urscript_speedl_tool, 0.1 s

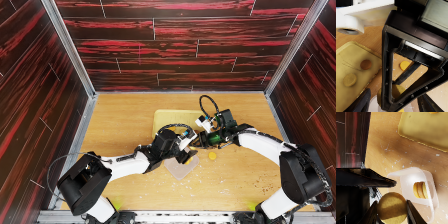R 105 744 402, -83 56 2, 54 79 29, 40. L 93 744 393, 76 48 43, 49 -1 -87, 64. Camera 885, -1 78 62, 100 1 0

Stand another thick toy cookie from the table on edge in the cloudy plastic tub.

speedl(in_tool([0.000, 0.000, 0.000, 0.00, 0.00, 0.00]), a=5) # right
rq_move(168) # right
speedl(in_tool([0.000, 0.000, 0.000, 0.00, 0.00, 0.00]), a=5) # left
rq_move(73) # left
